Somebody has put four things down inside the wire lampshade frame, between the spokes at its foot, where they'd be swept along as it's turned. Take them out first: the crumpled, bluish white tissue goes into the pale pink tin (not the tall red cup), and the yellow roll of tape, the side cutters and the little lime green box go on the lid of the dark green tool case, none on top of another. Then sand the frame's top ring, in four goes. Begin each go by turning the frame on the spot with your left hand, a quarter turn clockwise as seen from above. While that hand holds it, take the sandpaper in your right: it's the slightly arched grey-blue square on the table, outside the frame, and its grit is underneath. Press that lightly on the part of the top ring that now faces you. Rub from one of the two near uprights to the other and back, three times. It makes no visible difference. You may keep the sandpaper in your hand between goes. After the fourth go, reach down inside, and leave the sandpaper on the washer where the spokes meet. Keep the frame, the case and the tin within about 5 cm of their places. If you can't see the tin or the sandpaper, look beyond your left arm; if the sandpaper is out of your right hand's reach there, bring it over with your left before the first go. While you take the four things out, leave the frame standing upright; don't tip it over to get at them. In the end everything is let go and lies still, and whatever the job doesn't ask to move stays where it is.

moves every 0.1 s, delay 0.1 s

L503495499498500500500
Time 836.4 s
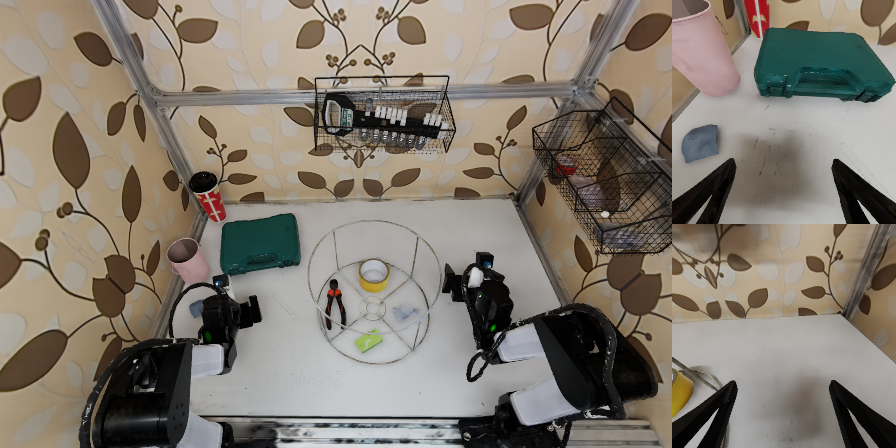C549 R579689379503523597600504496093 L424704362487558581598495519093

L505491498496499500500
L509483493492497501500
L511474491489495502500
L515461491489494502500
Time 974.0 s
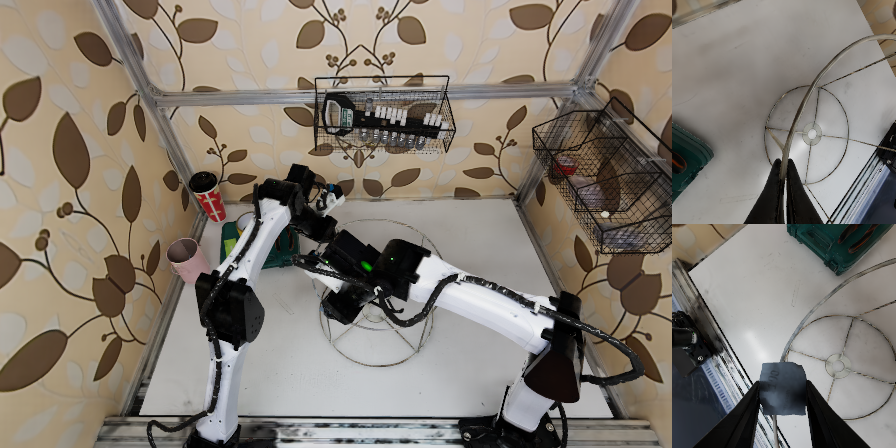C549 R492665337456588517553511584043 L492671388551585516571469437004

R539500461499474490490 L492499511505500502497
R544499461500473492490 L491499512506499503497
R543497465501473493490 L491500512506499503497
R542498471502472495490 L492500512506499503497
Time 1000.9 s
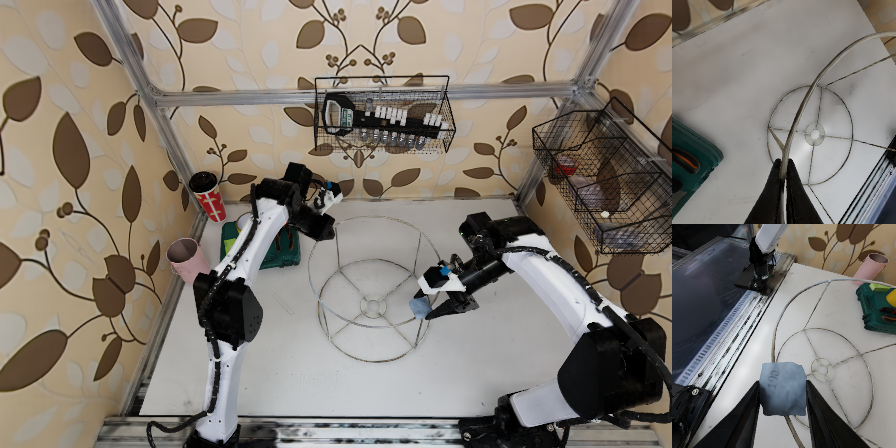C549 R537662334425562478467495594043 L490670390549585520572474435004

R473501497490521498490
R465498499490526499490
R463497503492529500490
R461496508495532501490 L501500502499496500497
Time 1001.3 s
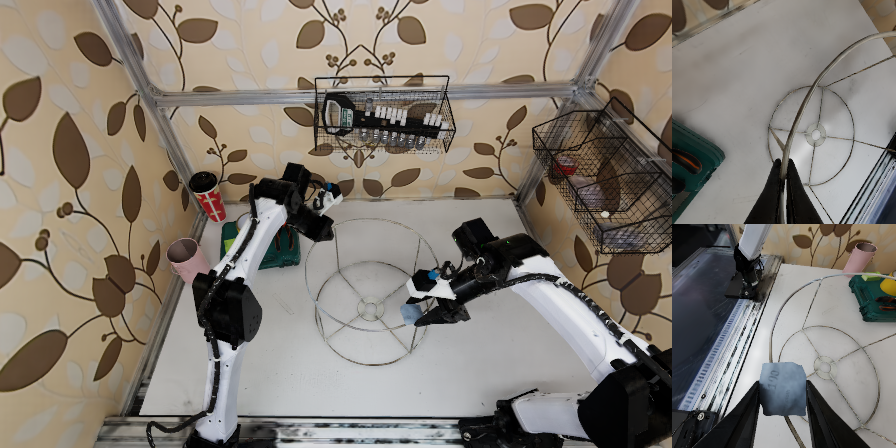C549 R531662330423562487483501599043 L489670390549585519569475432004

R459496514498534503490 L502500502498495499497
R457497517500535504490 L502500502498495499497
R457494520501535505490 L503500501498495499497
R458490521503535506490 L503500500497495499497
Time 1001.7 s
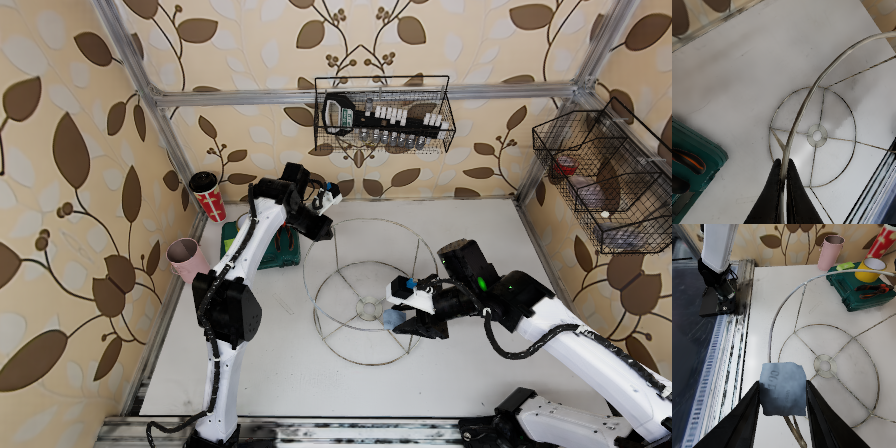C549 R521662328423564508510500600043 L489670391549585520569476432004

R459489523504534507490 L504500498497495499496
R459488523504533507490 L505500496496496499496
R459489525504531508490 L506500494495497499497
R458488525503529508490 L506500493495498499497
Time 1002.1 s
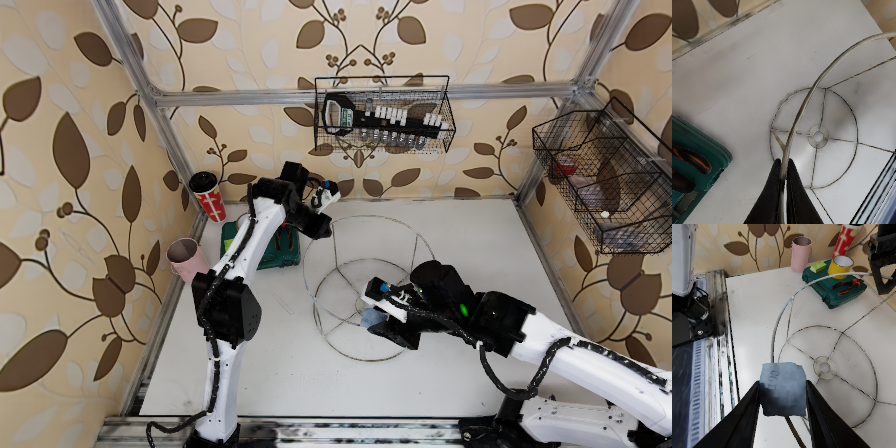C549 R511662329428564529535497594043 L488670393548585523570478433004

R458489527503528507490 L507501490494497498497
R461490528502528506490 L507501487494498498496
R465490530502530506490 L507502486494500498496
R468490531501531505490 L507500485495502499496
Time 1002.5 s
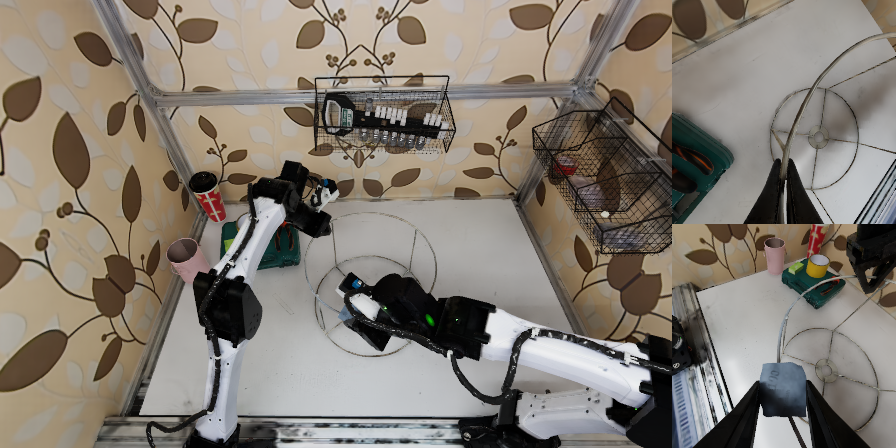C549 R499663334439564546557495582043 L488671395548584525573478436004

R467491533501530505490 L508499483494502499496
R467493535500529504490 L509499481494503499496
R470491531501523505490 L508499482494504499496
R472489524501517506490 L507499482494504499496
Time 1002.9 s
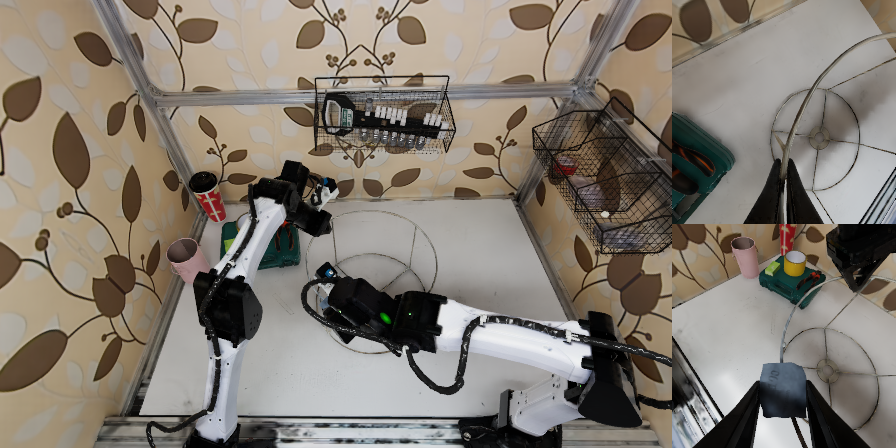C549 R490663339452567557572494569043 L488671396548584526574478437004

R480492509500507505490 L504499483495504499497
R484495497498499503490 L503499485496505500497
R492497482497489503490 L501499487497504500497
R496499471495481502490 L500499487497504500497
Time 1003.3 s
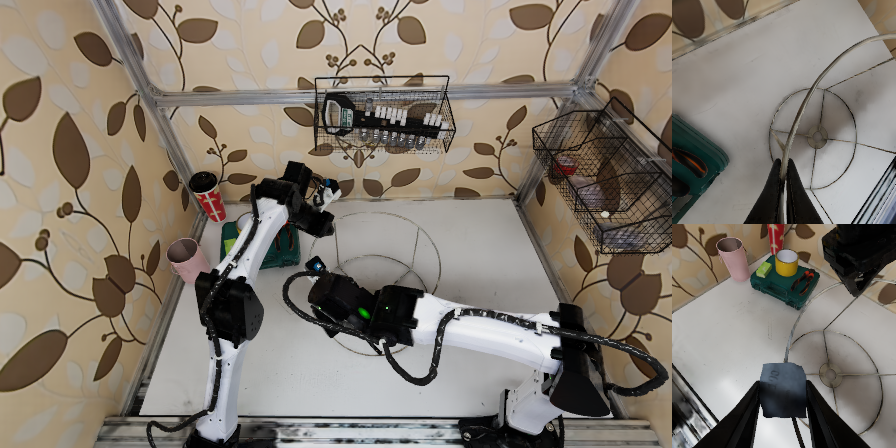C549 R487664341456568559576494564043 L490671394549584524574475437004

R505499461496475503490 L499499489497503500497
R511499455496472503490 L495498494
R509500462497477502490 L489498502502500503497
R514502465497476501490 L486497508505500504497
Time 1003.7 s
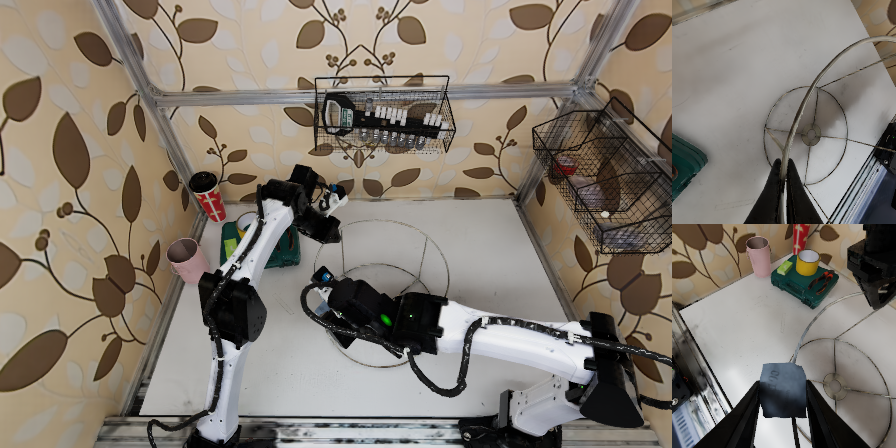C549 R490663334444567548564498577043 L494671388552584515570467437004

R520505466497475500490 L485497513507500504497
R521506468496477500490 L486498514508499504497
R526506468495476499490 L488498515508499503497
R529507469494474498490 L490498516509500503497
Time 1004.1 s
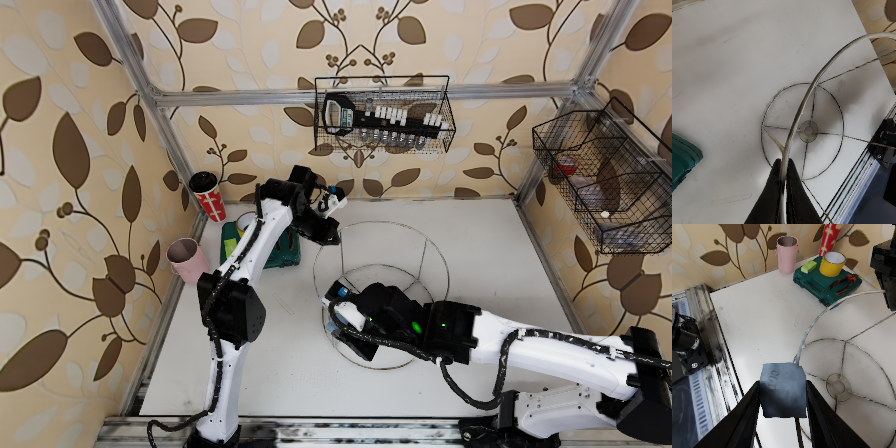C549 R495663326433565536547500588043 L493671386552584512570466437004

R525509473495478498490 L492498517509500503497
R529507471494476498490 L493498516509500503497
R532506469494473499490 L494498516509500503497
R525507472494477499490 L495498515509501503497
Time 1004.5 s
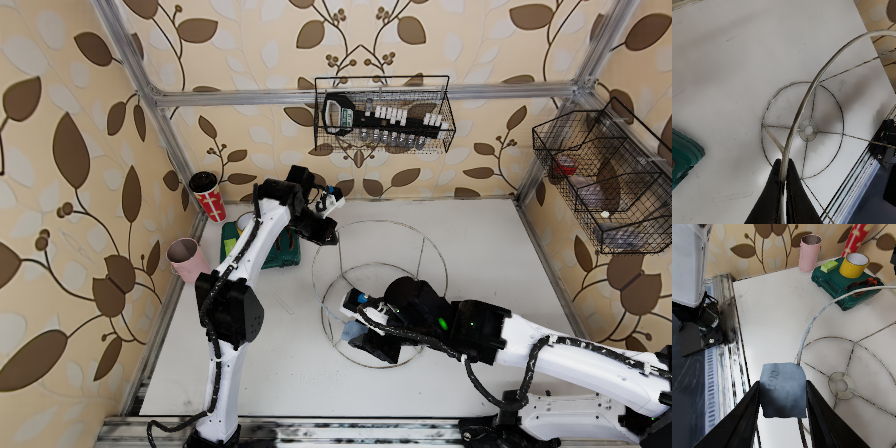C549 R503663322427564522530502595043 L492671386552585513571466438004

R530505472495475500490 L496498514508501503497
R532504473496472501490 L498498512507501502497
R541504477496470502490 L499498511507501502497
R545504481498471502490 L500498511506501501497
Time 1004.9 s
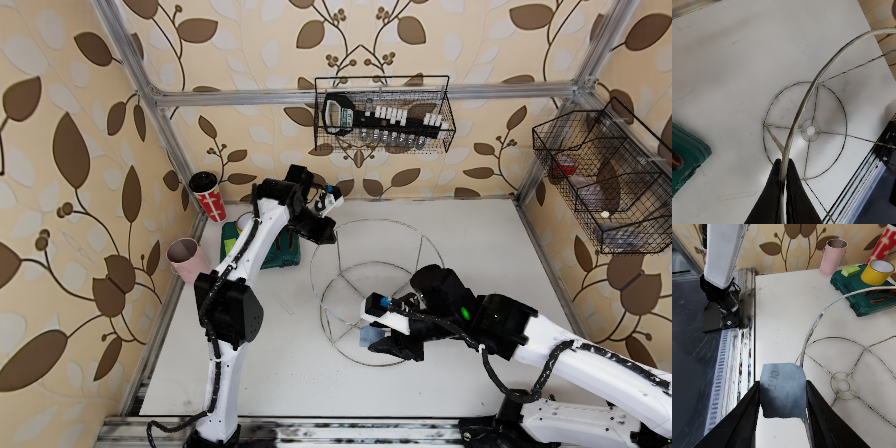C549 R512662319422562507511503599043 L491671387550585515572469438004

R530505479498476501490 L501498509505502501497
R530506482500478498490 L502498506504502500497
R534507488503480495490 L502500504503502500497
R527500496504484498490 L503504501
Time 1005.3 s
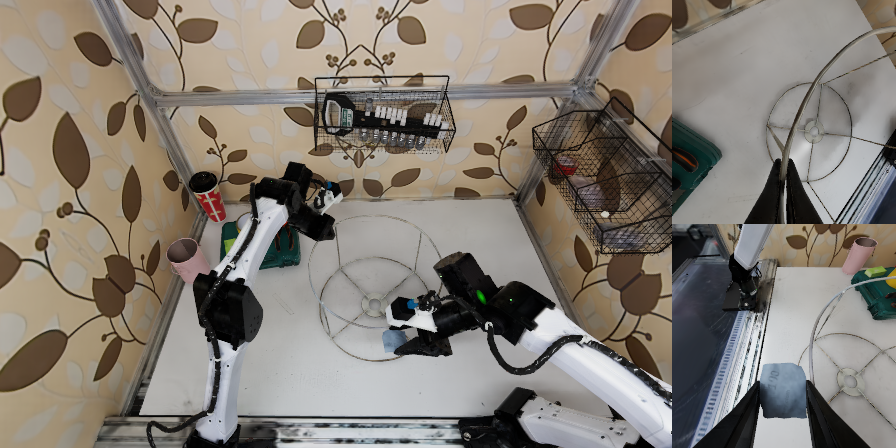C549 R523666318423564491492504600043 L490669390549585520571473435004

R523489504510481502490 L505505497
R522486508513477503490 L506504496497500499497
R517486508512480503490 L505505496497500499497
R516488512511481503490 L505504496497499499497
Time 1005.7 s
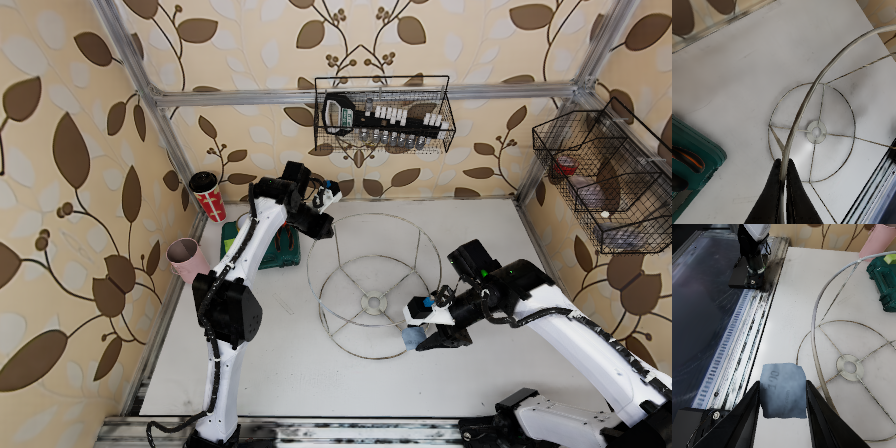C549 R534668323429569485479500598043 L489669391549585521571475434004

R513488510510482504490 L504504496497499499497
R513488516509484504490 L503504497497499499497
R508490512507488504490 L503502497497499499497
R503490510506491504490 L503501496
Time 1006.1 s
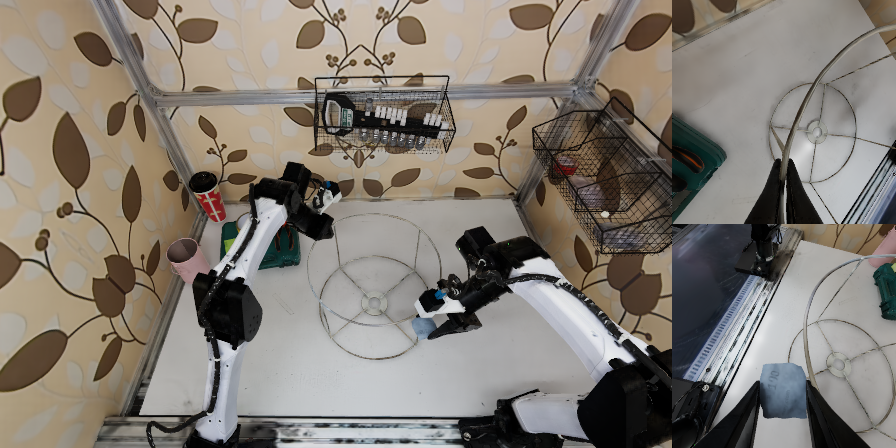C549 R538668326432570479466496594043 L489670391549585521572475435004

R500491512505495504490 L503501496
R499491514504497504490 L503501496
R498492516504499504490 L503501496
R497493517505499504490 L503501496
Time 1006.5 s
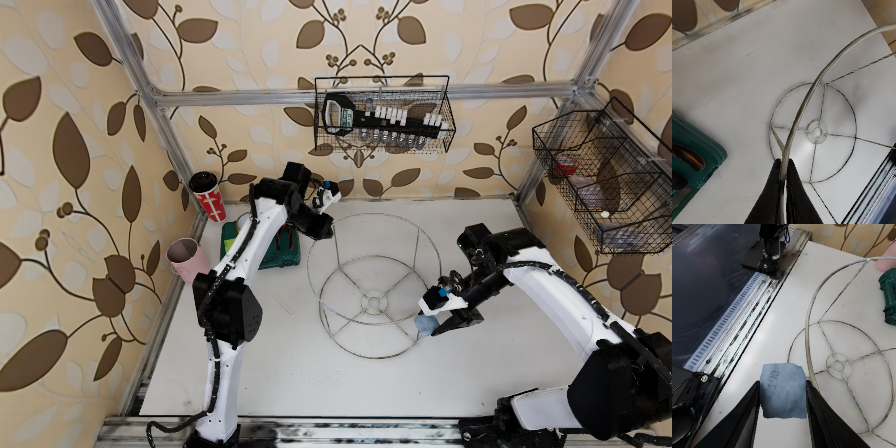C549 R540669328433570475461495592043 L489670391548585522573475436004

R496492518506500504490 L504501496
R496492518506500504490 L504500496498502498497
R492490516504503505490 L504500496498502498497
R489489514501506506490 L504500496498502498497
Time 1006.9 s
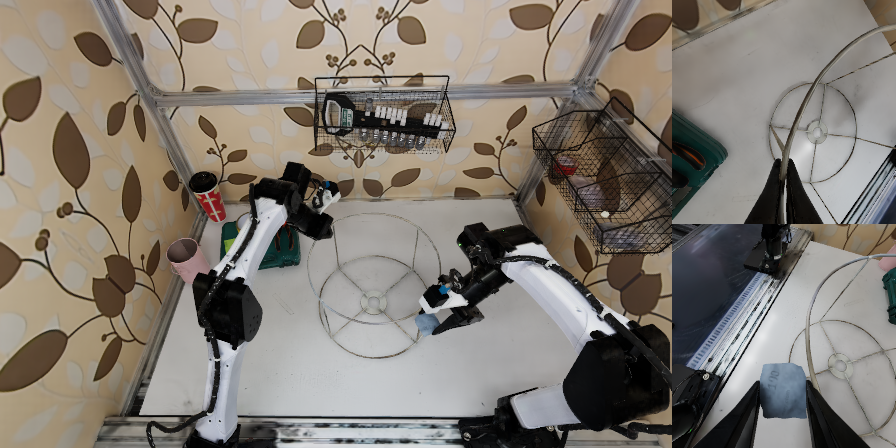C549 R540669328434570473460497592043 L489670391547585522574475437004

R489489514502505506490 L504500496498502498497
R489489514503505506490 L504500496498502498497
R490490514504503506490 L504500496
R490490514505503506490 L503500496
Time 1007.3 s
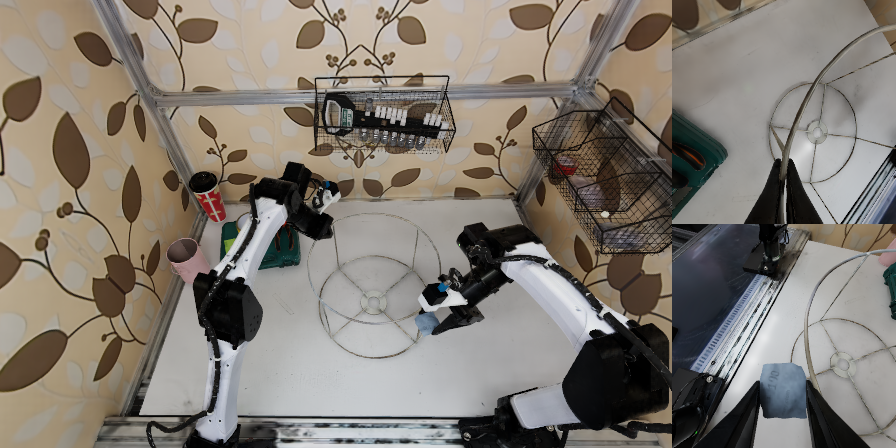C549 R540669328433569473463501593043 L489670392547585522574475437004

R500500500500500500490 L503500496
L503499496
L503499496
R499500502 L502499496
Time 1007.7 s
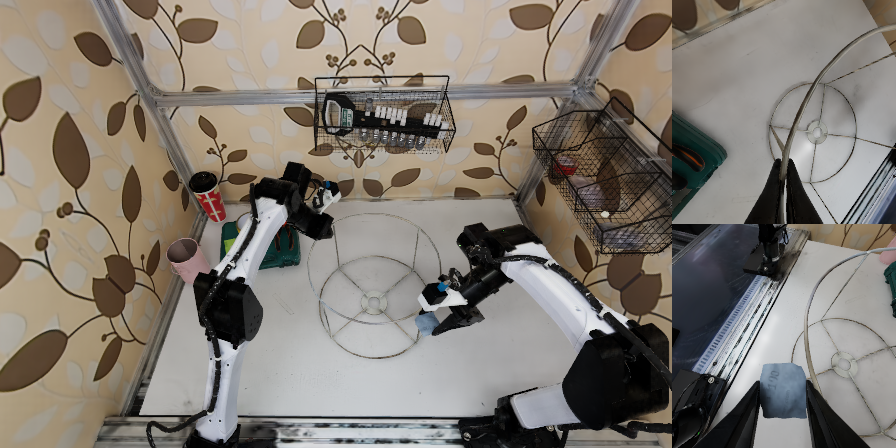C549 R540669328433569472463502593043 L489671392548585521573475436004

R499500503 L501499496
R499500504 L501499496
R499500503 L501499496
R499500503 L501499496
R499500503 L501499497
R499499502 L501499497
R499499502 L501499498
R499499502 L501499498
R504492496 L501499498
R508484491 L501499498
R506469493
R503455497502500499490
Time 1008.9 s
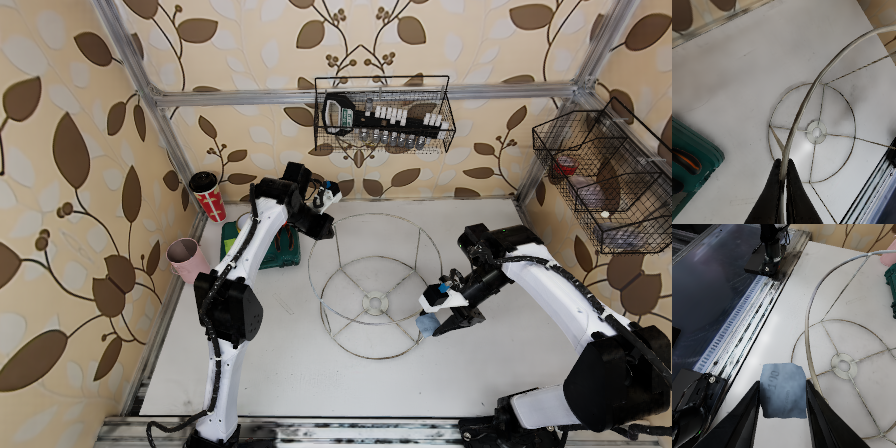C549 R541668327433569472463501593043 L490670391550584520571473436004

R498463504505501497490 L497501501
R495479508506501497490 L495502502502498504497
R492494512506502497490 L494503503503499505497
R491496515507502498490 L493503503503499506497
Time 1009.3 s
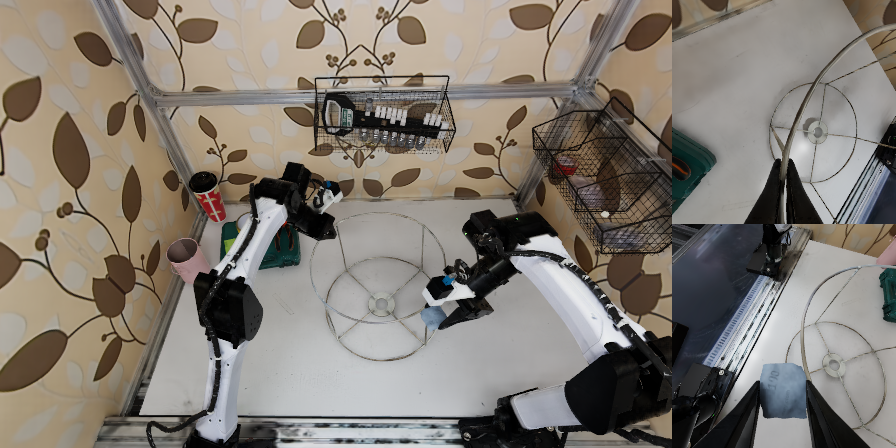C549 R542660327437573474462500592043 L491670390553583517570468436004

R491494518508502500490 L494499504504499506497
R491494521510502501490 L494497504504498505497
R490494523511502502490 L494497505504498505497
R489494525512502502490 L495497504504498505497
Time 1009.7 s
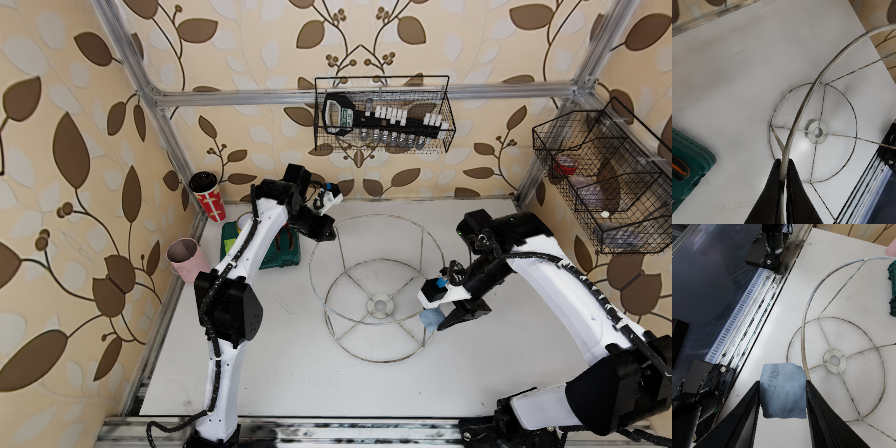C549 R541661327441577475462501592043 L491671390553583517570469436004

R488493527513502502490 L495497503503499504497
R488492526512502503490 L496497502503499504497
R489491524511502504490 L497497501502499504497
R490491523510502505490 L498497500502499504497
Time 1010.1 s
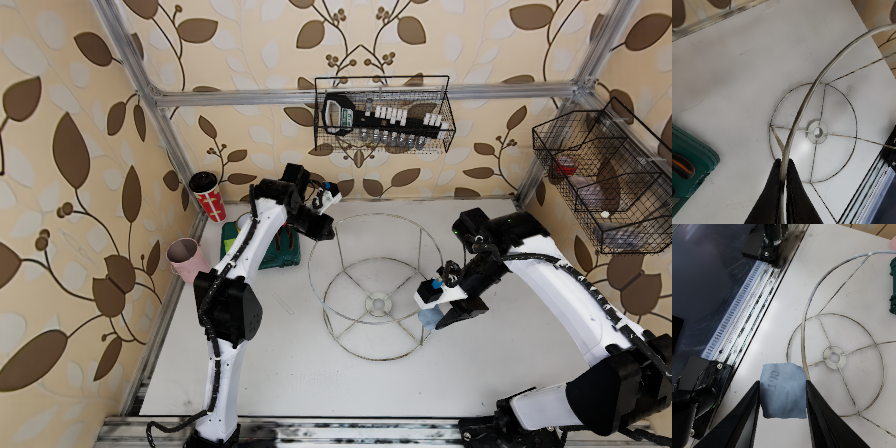C549 R541662328444580477461500592043 L490671391552583519571470436004

R490490523510502506490 L498497500502499504497
R490490522510502506490 L498497500502499504497
R490490522510502506490 L498497500502499504497
R490490522510502506490 L499497500502499504497
R490490522510502506490 L498497500502499504497
R491494519510502506490 L498497500502499504497
R493497516510502506490 L499497500502499504497
R495501512510502506490 L499497500502499503497
R496503509510502506490 L499496499502499503497
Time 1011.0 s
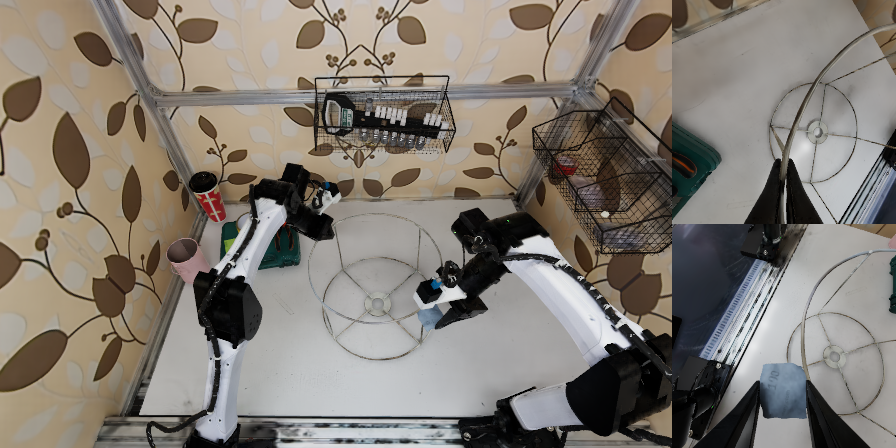C549 R541663329444580478461499592043 L490671391551584519571471436004

R498503504508501505490 L500496499
R501504500505501504490 L500496499
R504503498503501503490 L499496500
R506500496503501503490 L499495501
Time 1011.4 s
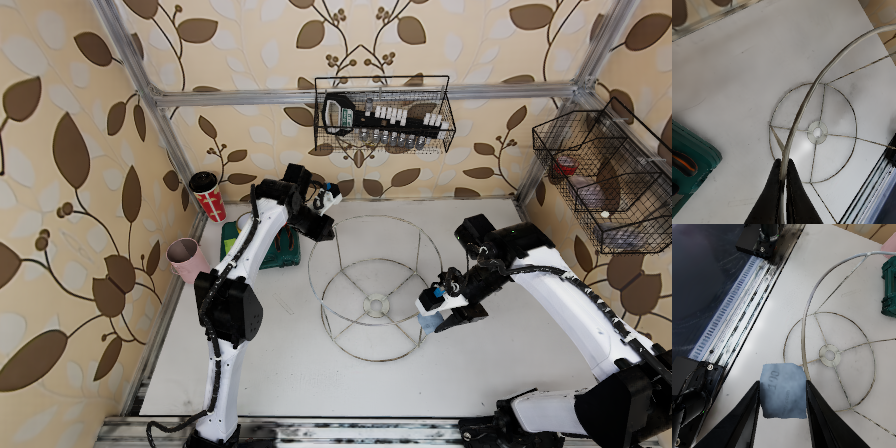C549 R541664328442579482462493592043 L490672391550585519571472436004

R506493497503501502490 L498495503
R505487497 L496495503
R503483498 L495495504
R502478499 L495495503
